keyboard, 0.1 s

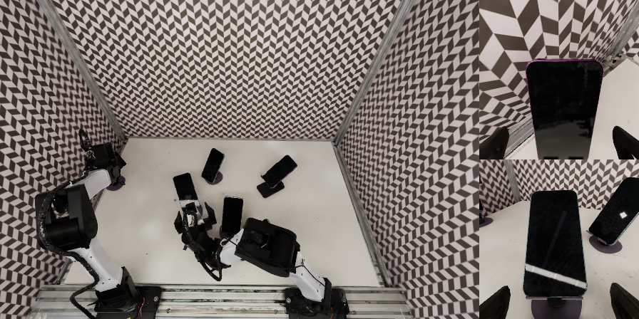R -171 783 381, -34 21 92, 94 0 35, 98. L -562 734 549, -64 56 52, 63 1 77, 98. Camera 869, 1 78 63, 100 -1 0

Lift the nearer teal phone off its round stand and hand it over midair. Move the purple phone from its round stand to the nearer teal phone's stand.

R> a2 f1 w4 L> a2 f2 w2
